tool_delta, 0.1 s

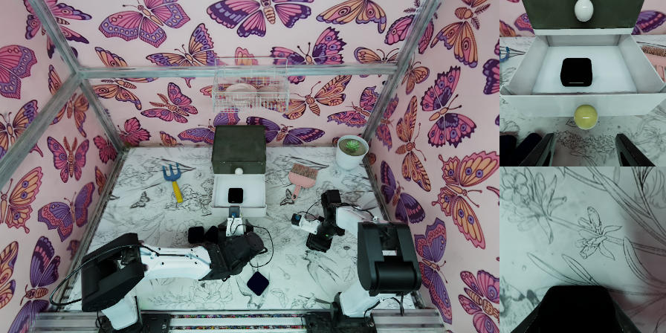R 225 892 384, -19 98 8, 42 1 91, 57. L -51 782 401, 2 42 91, 100 0 -2, 57. Camera 907, -1 77 64, 100 1 0

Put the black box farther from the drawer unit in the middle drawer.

R499494472502498500459 L500500500500500500501
